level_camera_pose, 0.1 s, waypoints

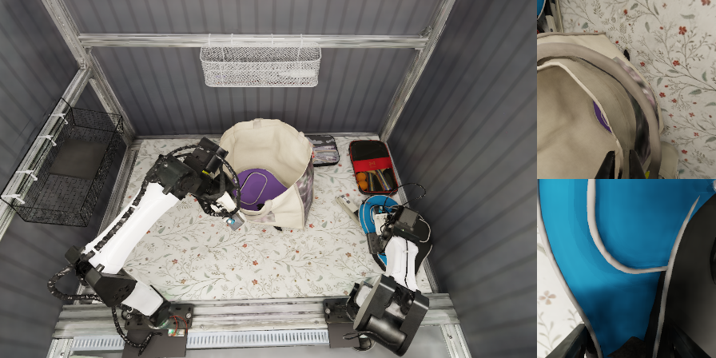R 394 911 376, 16 92 36, 98 -20 6, 64. L -94 683 401, 41 88 23, -73 47 -49, 9. Camera 970, 1 82 57, 100 -1 0
R599728344516592536598480506064 L476671350541588523427547451009

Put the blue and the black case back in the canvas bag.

R599725344517591537598480506064 L476671350541588523427546450000
